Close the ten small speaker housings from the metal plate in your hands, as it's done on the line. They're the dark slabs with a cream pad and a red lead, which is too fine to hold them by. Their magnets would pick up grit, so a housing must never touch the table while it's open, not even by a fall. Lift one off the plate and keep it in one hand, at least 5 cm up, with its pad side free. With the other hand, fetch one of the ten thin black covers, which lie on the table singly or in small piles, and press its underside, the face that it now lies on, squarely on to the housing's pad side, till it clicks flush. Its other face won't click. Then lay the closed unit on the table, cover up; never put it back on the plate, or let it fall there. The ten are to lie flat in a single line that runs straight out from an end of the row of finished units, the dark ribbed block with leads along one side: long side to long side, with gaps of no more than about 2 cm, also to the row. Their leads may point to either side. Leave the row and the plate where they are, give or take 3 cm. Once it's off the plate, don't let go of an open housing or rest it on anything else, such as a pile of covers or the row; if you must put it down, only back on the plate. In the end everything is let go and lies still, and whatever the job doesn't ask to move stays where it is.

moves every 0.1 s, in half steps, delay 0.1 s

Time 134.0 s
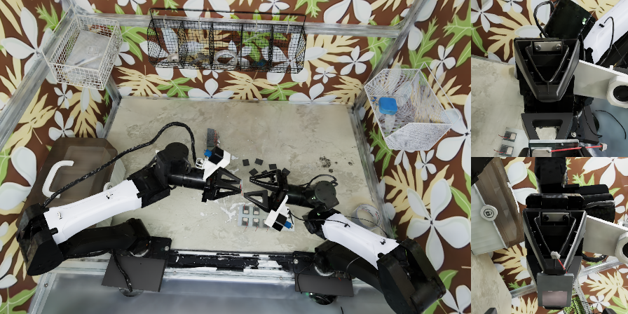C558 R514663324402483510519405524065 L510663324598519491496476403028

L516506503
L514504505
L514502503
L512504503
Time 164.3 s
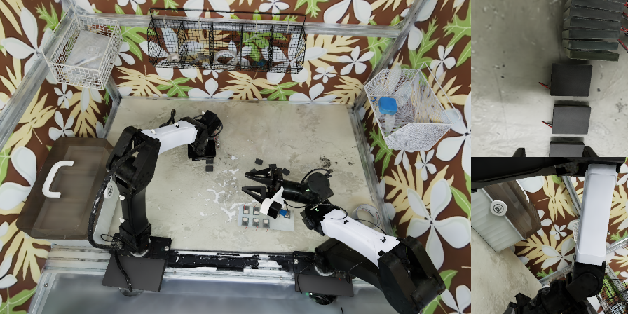C558 R511665330402492519517416552043 L474720383503598520599495510035

R472564547385522478500 L484378573552544463500
R478570537385526476500 L536388546564572467500
R481572529387530476500 L568398529573584470500
R491578518387534474500 L579404518579588478500
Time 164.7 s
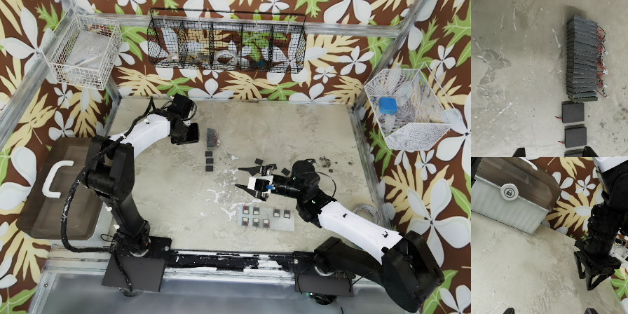C558 R507672337405514528518452586043 L467705393522590539598478495035

R498582510388538472500 L583400514585588480500
R510580498392542467500 L584390504593586483500
R517576487396546465500 L586382494597584485500
R529574477400550461500 L583378476601580487500
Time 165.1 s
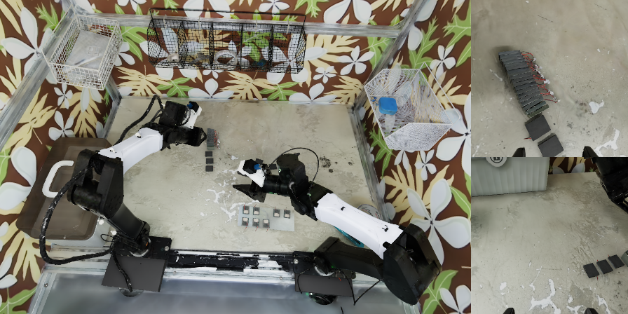C558 R506683339415543531533497594043 L475698392547572551585478452035

R538572468404554459500 L584376464606580489500
R554568457410560452500 L579378446610578489500
R564564449413564450500 L575378434612576490500
R579552440421568444500 L568380419614572490500
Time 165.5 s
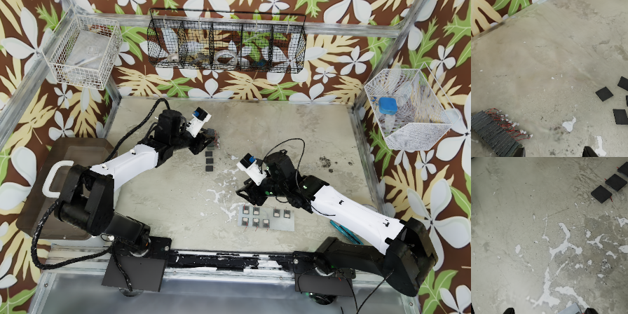C558 R511693336434571526559527576043 L485688385569548554561501421035

R591546435427570440500 L563382407616568488500
R605532431437572433500 L555388391618566488500
R615524428444572429500 L546394380619562486500
R605528435455560432500 L535400366621560484500
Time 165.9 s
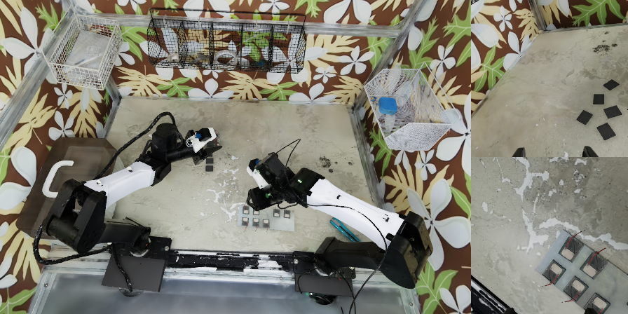C558 R522699328464592515587527542043 L493679372587522544534538414035

R593534445463550438500 L527406356621558482500
R566538461471532449500 L518416347621556480500
R541534474478518463500 L510426339619554476500
R519516485487508479500 L504438346605548475500
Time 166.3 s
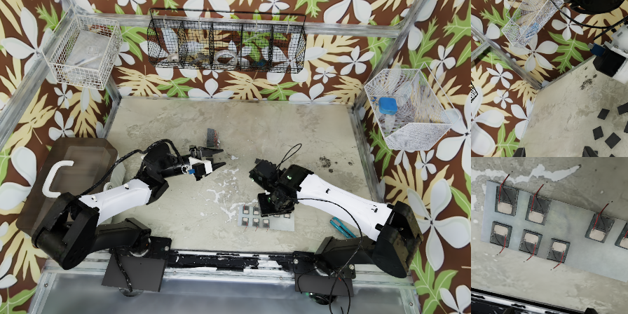C558 R534705322494600502598505517043 L498671352597500523515575435035

R508502492493502488500 L501448356593542475500
R504494494496500494500 L501454392569532479500
R502492494496498496500 L500464422549524484500
R502492494496498496500 L498474458531514488500
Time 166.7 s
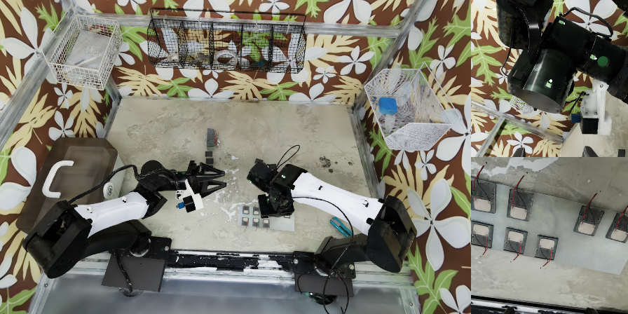C558 R536707321500600500599500514043 L499665332599487498511593464035

R502492494496498496500 L497484474522508491500
R502494494 L497488484516504493500
R502498494 L497490488512502495500
R502500494 L498492490510502496500
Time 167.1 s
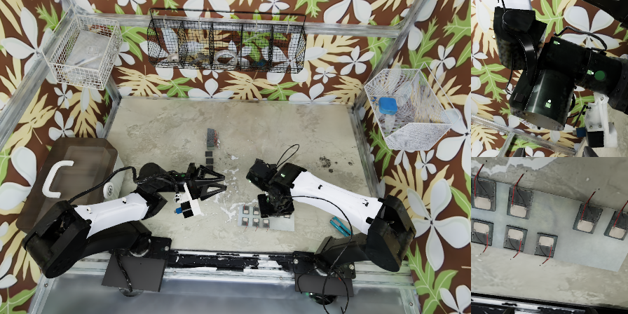C558 R536707321501600499599499514043 L499664329599485493513595471035

L498492492508502496500
L498492492506502496500
L500494494
L500498496
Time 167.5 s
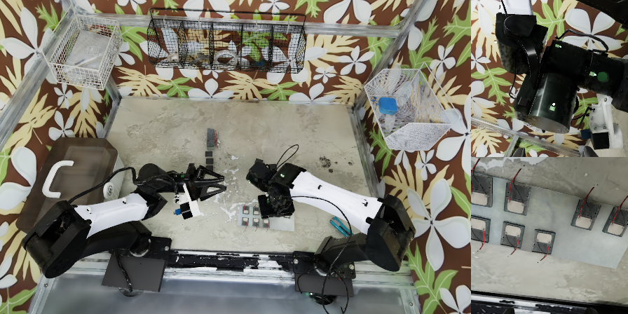C558 R536707320502600498599498514043 L499663328598483492514595473035

hold
hold
hold
hold
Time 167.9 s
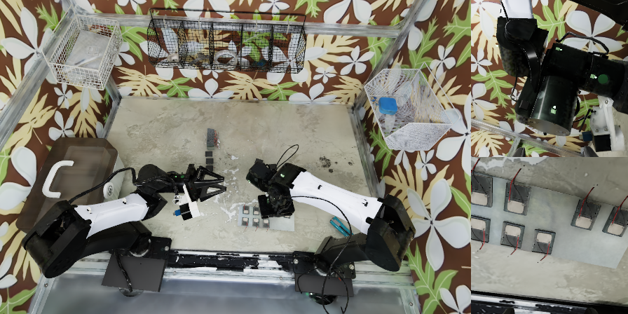C558 R536707320502600498599498514043 L499662328598483491514596474035

R496498502502492502509
R496496502504482504509
R492496506508460510505
R490498508513438513500
R489502513519418517500
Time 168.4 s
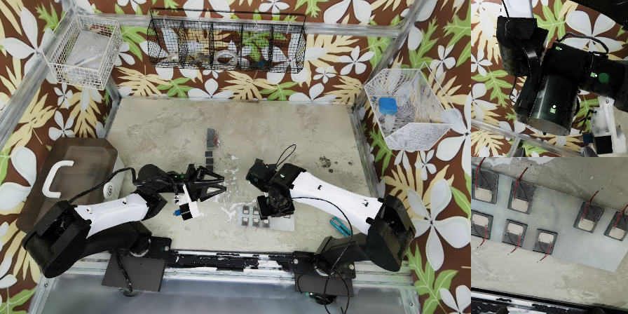C558 R536706320501600499597500524052 L499662328598483491514596474035

R491508510523406515500
R489512511527400513500
R487512515531396512500
R485512517535394512500
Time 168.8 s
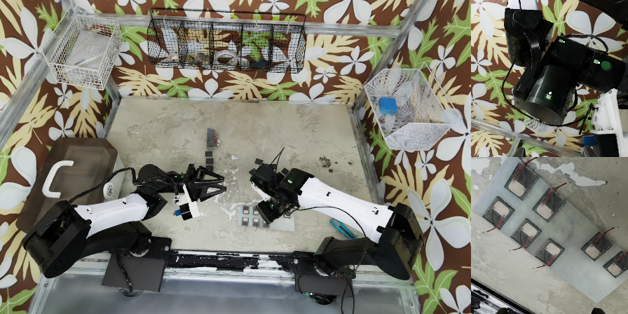C558 R534707321492599507578502562052 L499662328598483491514596474035

R483512517537394510500
R483510519540396508500
R481510521540400506500
R487522517530420503500
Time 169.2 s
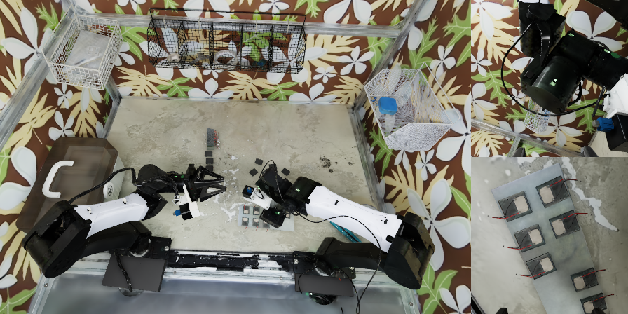C558 R533708321483597516539492592052 L499662328598483491514596474035

R491532512520438497500
R496540508508462492500
R500542504500478490500
R500532504498490494500
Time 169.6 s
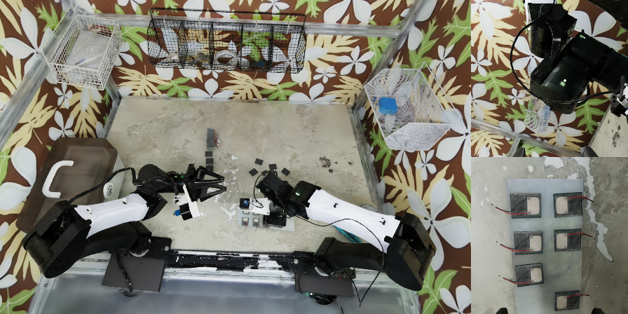C558 R533712322481596518510484598052 L499662328598483491514596474035

R502520504
R502510504
R504510502
R504510502
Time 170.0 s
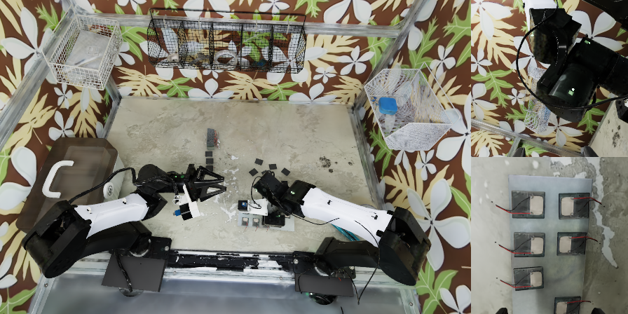C558 R532714322482597517506484599052 L499662328598483491514596474035

R504510502
R504508500
hold
hold
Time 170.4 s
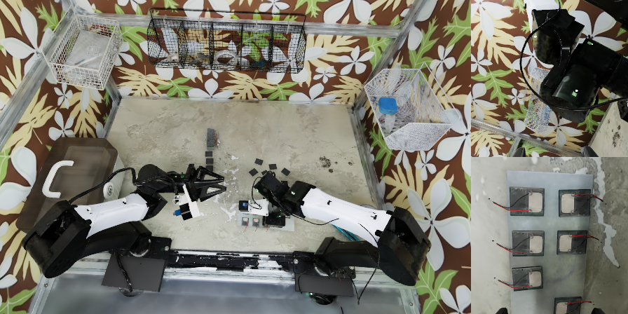C558 R533716322483597517506484599052 L499662328598483491514596474035

hold
hold
hold
hold
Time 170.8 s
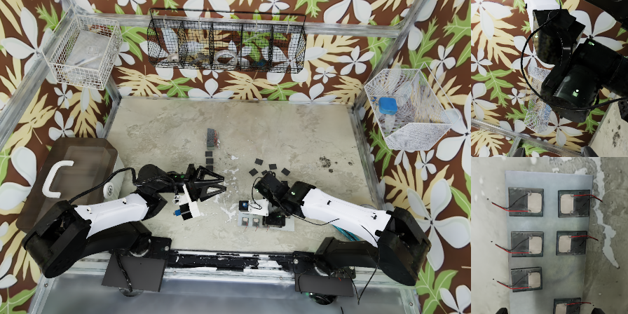C558 R533716323482597517506484598052 L499662328598483491515596474035

hold
hold
hold
R496516496496498494493
R492532494491498486493
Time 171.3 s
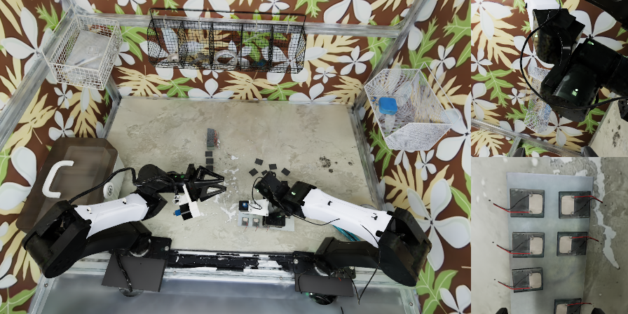C558 R533715322482597517506484599050 L499662328598483491515596474035

R494550490485498479500
R493558488483498477500
R494544492487498481500
R494530498493500486500
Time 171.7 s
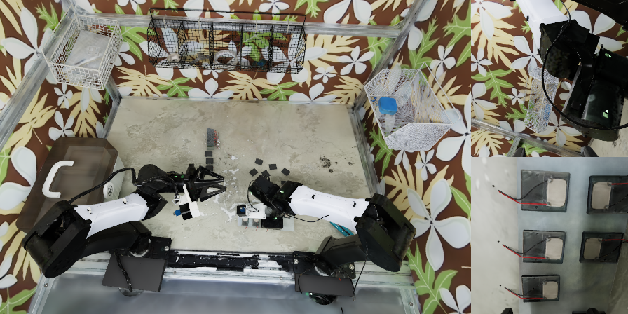C558 R534724320493600507503493600045 L499662328598483491514596474035

R494518502496502490500
R496514502498502492500
R496510500498500492500
R496508500498500492500
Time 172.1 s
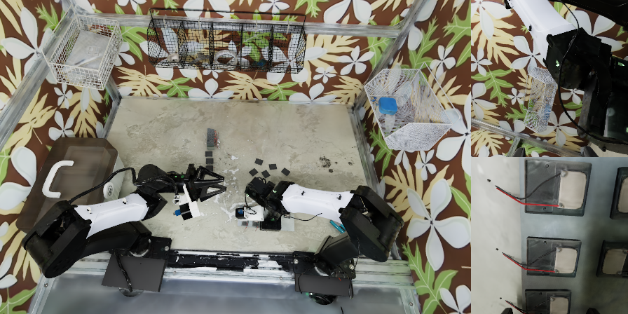C558 R535729319498600503503497600045 L499662328598483491514595474035

R496508502498500494500
R496508502500500494500
R496506502
R496508502500500494500
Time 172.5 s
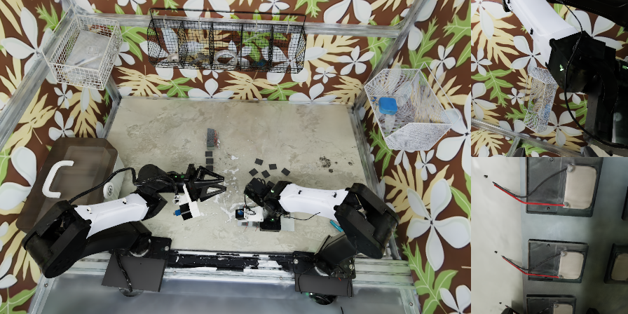C558 R535730319500600501503499600045 L499662328598483491514595474035

R496510500
R498510500
R496506502
R496506502
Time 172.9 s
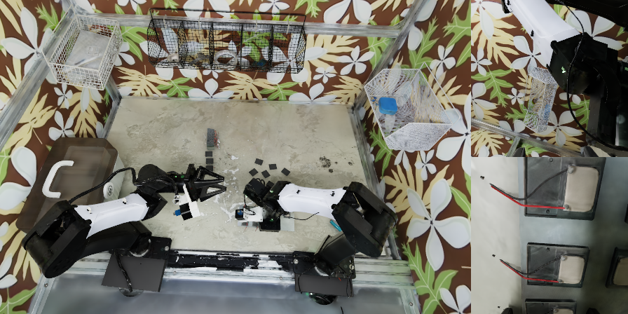C558 R535731319501600501503499600045 L499662328598483491514595474035

R496506500
R496506502
R496506502
R496506502
R498506500
R498506500
